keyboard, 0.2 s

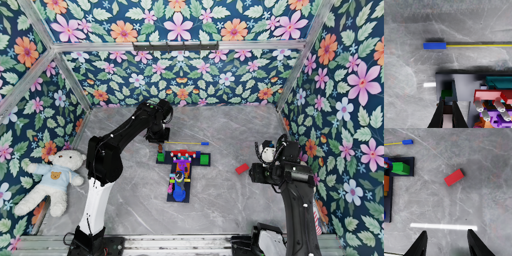R 237 704 337, -18 87 45, 98 21 0, 50. L -161 792 540, 0 100 9, 100 0 -7, 12. Camera 883, -1 78 62, 100 1 0

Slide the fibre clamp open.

L> x3
